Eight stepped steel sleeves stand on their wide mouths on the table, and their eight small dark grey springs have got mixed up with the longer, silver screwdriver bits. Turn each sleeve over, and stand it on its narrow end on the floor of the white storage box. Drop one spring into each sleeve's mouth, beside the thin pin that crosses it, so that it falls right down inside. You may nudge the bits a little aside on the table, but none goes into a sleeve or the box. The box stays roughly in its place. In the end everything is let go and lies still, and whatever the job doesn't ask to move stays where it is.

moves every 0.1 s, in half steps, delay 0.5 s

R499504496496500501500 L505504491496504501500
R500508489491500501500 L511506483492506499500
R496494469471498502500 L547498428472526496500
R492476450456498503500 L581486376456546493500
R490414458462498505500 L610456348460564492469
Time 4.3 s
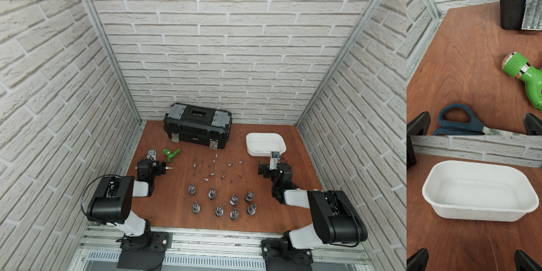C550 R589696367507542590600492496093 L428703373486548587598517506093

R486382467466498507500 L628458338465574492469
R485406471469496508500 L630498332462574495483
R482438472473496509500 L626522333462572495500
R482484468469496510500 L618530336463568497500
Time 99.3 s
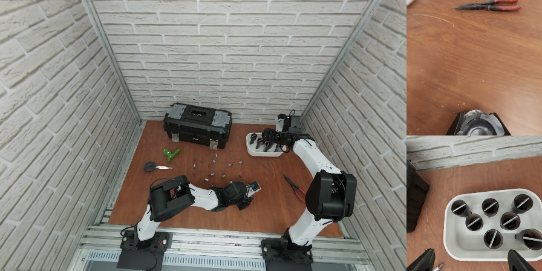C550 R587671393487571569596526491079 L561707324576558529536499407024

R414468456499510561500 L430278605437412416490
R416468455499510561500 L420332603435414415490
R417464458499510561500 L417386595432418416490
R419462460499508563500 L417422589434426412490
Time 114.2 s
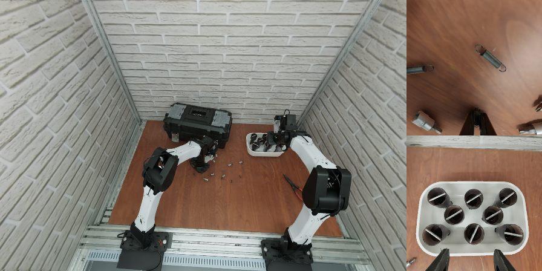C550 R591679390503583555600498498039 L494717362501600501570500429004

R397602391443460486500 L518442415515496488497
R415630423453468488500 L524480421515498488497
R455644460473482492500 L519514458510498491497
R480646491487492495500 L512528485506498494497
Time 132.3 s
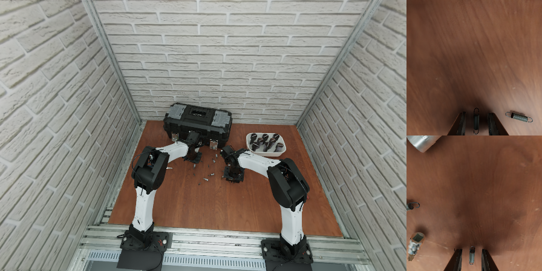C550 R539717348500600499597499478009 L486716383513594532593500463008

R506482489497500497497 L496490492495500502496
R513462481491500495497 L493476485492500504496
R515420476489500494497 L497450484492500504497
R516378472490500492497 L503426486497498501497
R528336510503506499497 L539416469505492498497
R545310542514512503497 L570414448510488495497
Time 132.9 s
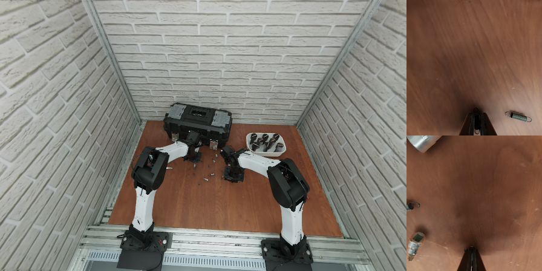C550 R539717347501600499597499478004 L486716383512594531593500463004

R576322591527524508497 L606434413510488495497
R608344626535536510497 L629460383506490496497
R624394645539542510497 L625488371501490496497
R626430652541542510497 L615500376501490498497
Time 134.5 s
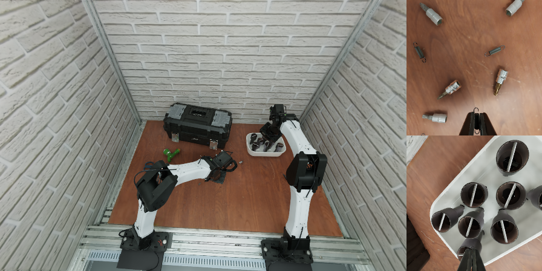C550 R593686406501592539564530429004 L517708350514594531593498463004

R509482527515504501497 L499540497501498504497
R508490531517504500497 L501530498500500506497
R507504528515504499497 L504520501
R508514520511504500497 L504518501
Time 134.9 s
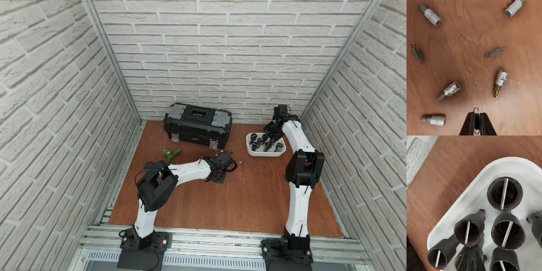C550 R597688409502591542561532427004 L518710350515594532593497463004

R509500516511504500497 L503516503
R510488514511504500497 L503514503
R509478516511504500497 L503512503
R508476513511504500497 L505504504
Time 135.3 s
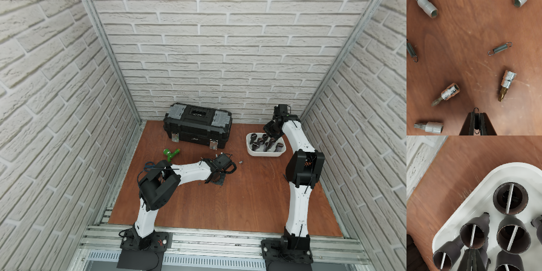C550 R597690410502590543560533427004 L517713350514594531593498463004

R506476513509504499497 L508496503
R509476512509504499497 L508494503
R509476512509504499497 L508494503
R509476512509504499497 L504496499
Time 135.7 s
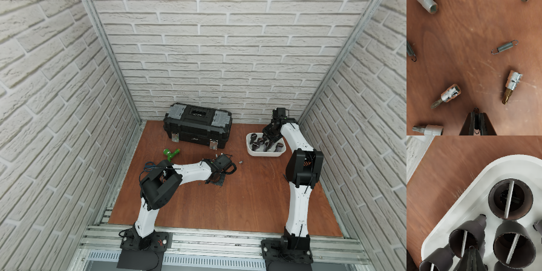C550 R597694410502591542560533427004 L516715350512594531593500464004

R507476511509504499497
R507478511509502499497
R505478510508502501497
R504480506506502500497
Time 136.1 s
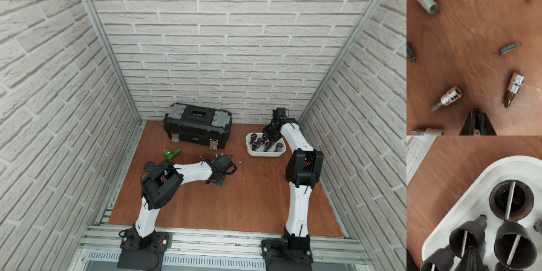C550 R597694410502591542560533427004 L517715351512594532593501464004

R504482501
R503484499
R503486499
R503488499
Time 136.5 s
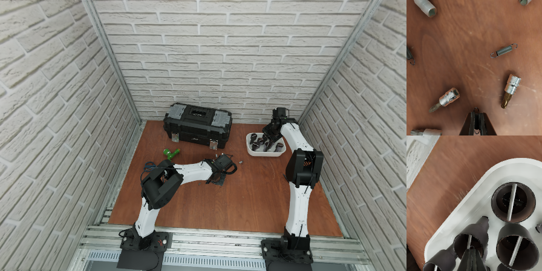C550 R597693411502590544560534428004 L517715351512594532593500464004

R503496499
hold
R503504499
R503504499
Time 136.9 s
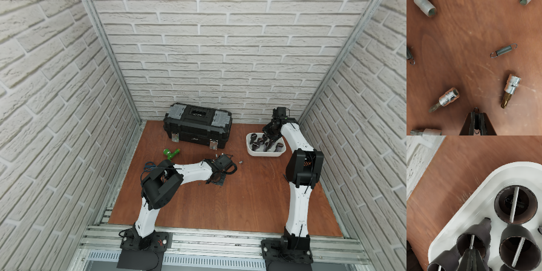C550 R597692412502589546559536428004 L517715351512594532593500464004

hold
hold
hold
hold
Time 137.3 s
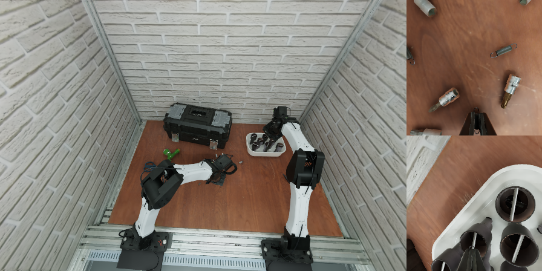C550 R598691412502589546559536428004 L517715351512594532593500464004

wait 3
R498502499498500499514 L498502499498500499518
R498502499498500499513 L500500500498500499518
R498504499498498499510 L500502500498500499514
hold
R499488491496500501500 L495492496497500501500
R500476483491502501500 L491482490494500504500
R492462487494492498500 L486460493497498503500
R486462491496480494500 L487436502502498501500
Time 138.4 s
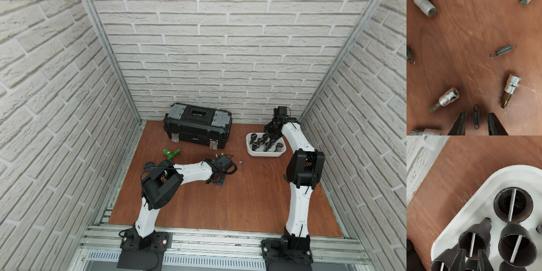C550 R598691412503589546559536428016 L517715351512594532593500464021

R463486478493452485500 L449398518512494496500
R440500466490428475500 L412366532524488494500
R422512446483412470500 L359340537530484494500
R404502436483402470500 L321338538532482501500
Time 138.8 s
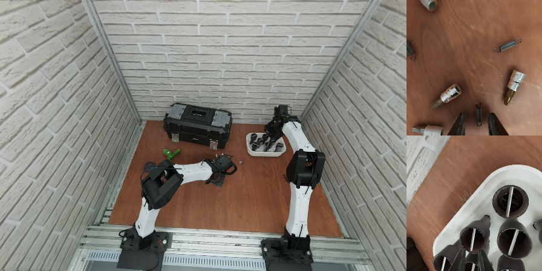C550 R598686411503589546559536428016 L515715349509595529593502464021

R399490432485398471500 L308344533528482504500
R406488430484398473500 L310350527526484505500
R411492428482400472500 L320364529528486504500
R412500426480400472500 L327374533532490501500
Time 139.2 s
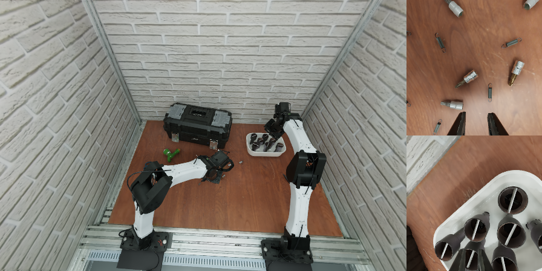C550 R594686408501591542577526442016 L506699351512592536595500469021

R413504424480400472500 L334402542537492498500
R413502422480400472500 L339426551544494495500
R415498423483398477500 L357460544537494496500
R417496423484398479500 L375480536532494499500
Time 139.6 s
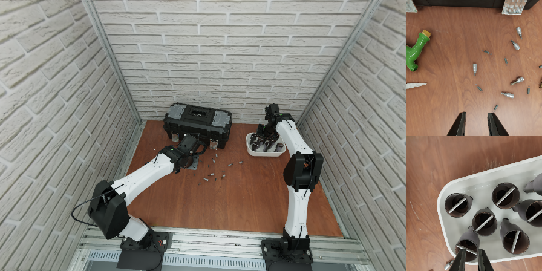C550 R579684399497594534598510483016 L476673358508585553599501483021

R419494424485398482500 L423484525522498499500
R417494423485396484500 L459484515515498499500
R420492422484396486500 L488478510513504500500
R420488422482396485500 L498480510513504500500
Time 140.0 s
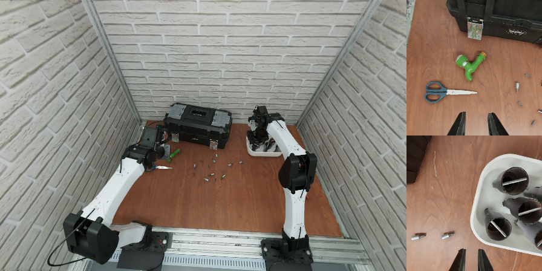C550 R565685390495597524595498530016 L445662364500575566600501499021

R419496430486396486500 L501480509513506500500
R417512436486398486500 L499480508513504500500
R414560444486398484500 L500480506512504502500
R411594451487400483500 L499480508512504502500
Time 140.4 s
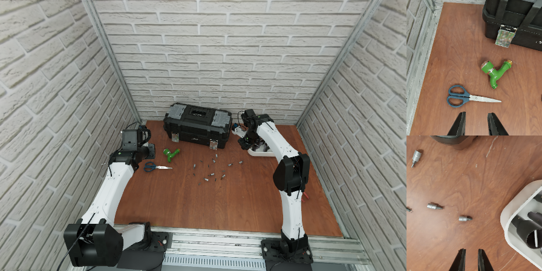C550 R552685380495599514570493571016 L433663365497573569600500505021

R424630464488420487500 L497480508510502502500
R437652475491442490500 L498482506510502502500
R463648485491468495500 L498488506506502500500
R480632491492484497500 L501494504
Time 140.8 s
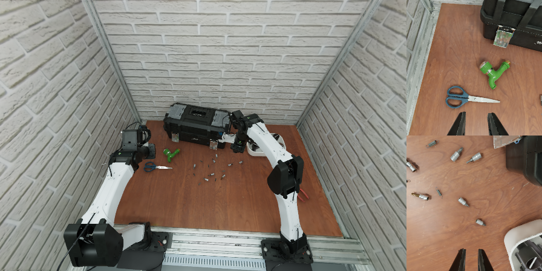C550 R538682373494599512528490596016 L434663365498572569600500504021

R493594489492492497500
R500568481489494496500
R501548479489496496500
R501540479488496498500
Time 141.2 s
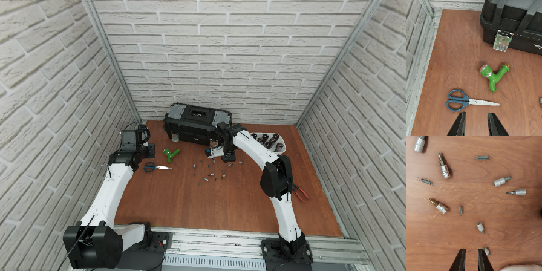C550 R529699366498600505494495600016 L434661366498569572600500503021

R504538478486496497500
R504538476486496497500
R502536475487496495500
R501536475486496497500
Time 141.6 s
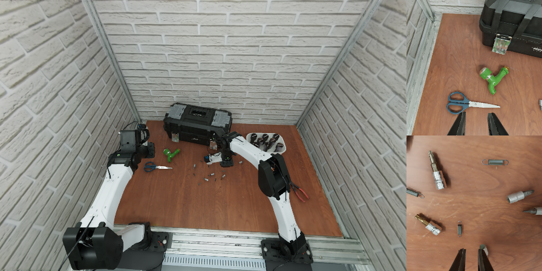C550 R528707367498600506493494600016 L434660366498569573600500502021

R501534479488496498500
R500522483490496498500
R497510490494498500500
R496498494
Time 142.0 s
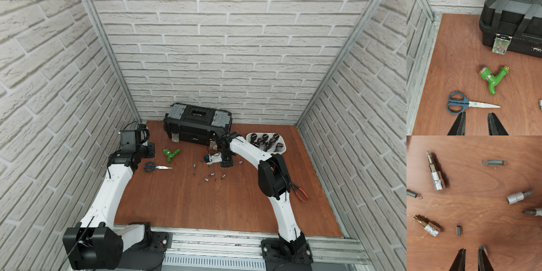C550 R528708367499600506493494600016 L434660366498569573600500502021

R497494497
R499494497
R498494499
R497494501
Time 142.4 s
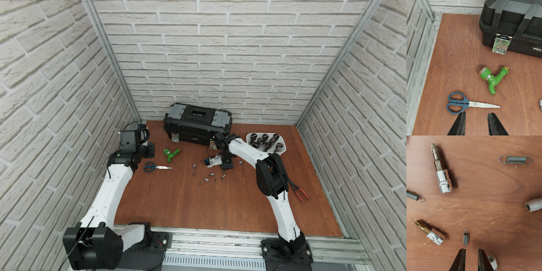C550 R529712365500600501492499600016 L434660366498569573600500502021

R497494503
R497494503
R499496504
hold
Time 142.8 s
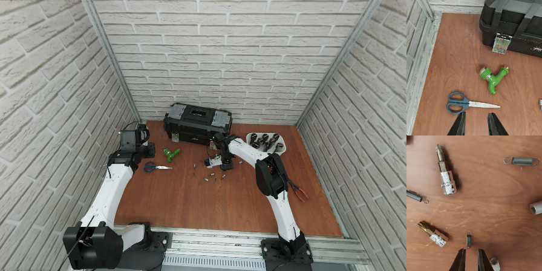C550 R529712364500600499492501600016 L434661367498569573600500502021

hold
R499498502502500501508
R499498502502500501508
R498498499502500501505
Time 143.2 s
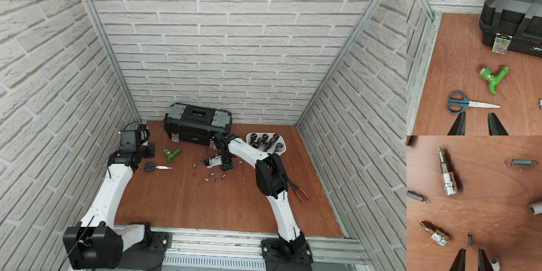C550 R529712364500600500491500600016 L434661367498569573600500502021

R499500497
R495512502504500501500
R492524510507500505500
R497532501504500501500
R502536494498500499500
